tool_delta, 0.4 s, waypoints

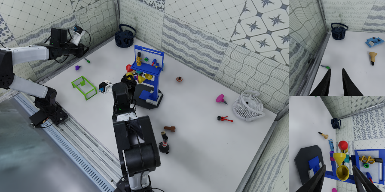R -71 670 601, 8 23 97, 24 -95 21, 59. L -325 691 877, 44 52 73, 85 3 -53, 25. Camera 856, 0 79 62, 100 0 0

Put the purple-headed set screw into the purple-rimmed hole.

R500500500500500500501 L357437490506506490499
